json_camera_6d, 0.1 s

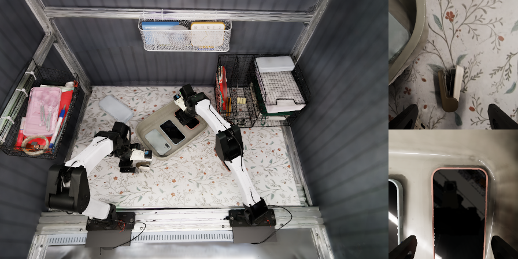R -38 -68 1132, -22 23 95, 73 -61 32, 84. L -265 157 979, 32 50 81, -5 86 -51, 83. Camera 992, 2 -50 -87
{"right": {"position": [-0.038, -0.068, 1.132], "rotation": [-0.652, -0.757, 0.038, 0.727, -0.610, 0.316], "gripper": 0.084}, "left": {"position": [-0.265, 0.157, 0.979], "rotation": [0.947, -0.126, -0.295, -0.045, 0.859, -0.510], "gripper": 0.083}}

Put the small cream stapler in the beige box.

{"right": {"position": [-0.039, -0.071, 1.142], "rotation": [-0.649, -0.760, 0.046, 0.732, -0.607, 0.310], "gripper": 0.083}, "left": {"position": [-0.266, 0.160, 0.990], "rotation": [0.945, -0.093, -0.314, -0.085, 0.856, -0.510], "gripper": 0.054}}
